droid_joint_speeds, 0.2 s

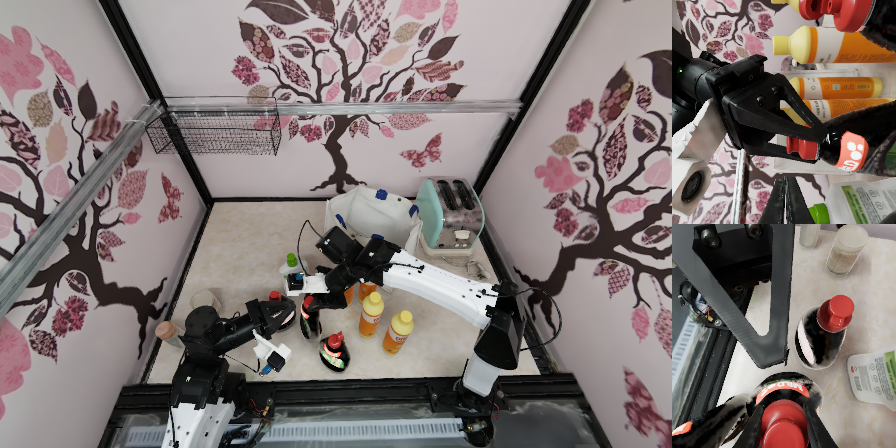R joints 55 102 94 -52 -29 -39, 180 104 210, -15 64 -75, 98 22 -1, 27. L joints -4 16 20 -12 54 96, 161 151 237, 50 -86 -9, -5 8 -100, 0. Camera -107 49 856, 64 -2 -76, -3 -100 0

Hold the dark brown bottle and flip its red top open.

[0.00, 0.00, 0.01, -0.01, 0.00, 0.00, 1.00, 0.00, 0.00, 0.00, 0.00, 0.00, 0.00, 1.00]
